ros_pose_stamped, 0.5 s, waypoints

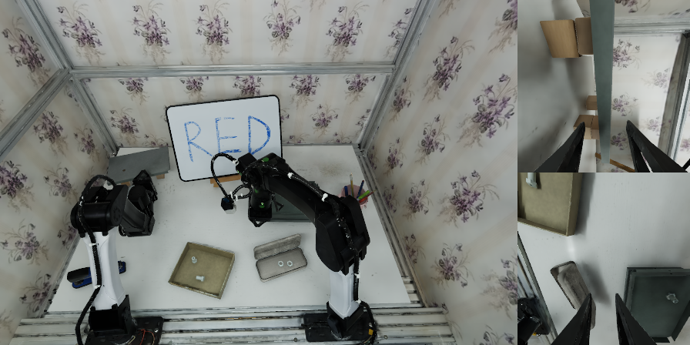R 283 -73 132, -3 12 -99, 100 -2 -3, 27. L 528 364 58, 96 25 -9, 9 1 100, 50. Camera -146 -66 863, 65 -2 -76, -2 -100 0
right_pose: {position: {x: 0.2828, y: -0.0730, z: 0.1318}, orientation: {x: -0.713, y: -0.698, z: -0.033, w: 0.053}}
right_gripper: {position: 0.0275}
left_pose: {position: {x: 0.5280, y: 0.3639, z: 0.0576}, orientation: {x: 0.453, y: 0.581, z: 0.537, w: 0.411}}
left_gripper: {position: 0.0501}

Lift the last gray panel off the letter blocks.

right_pose: {position: {x: 0.1616, y: 0.0856, z: 0.0993}, orientation: {x: -0.770, y: -0.638, z: -0.001, w: 0.006}}
right_gripper: {position: 0.0282}
left_gripper: {position: 0.0497}
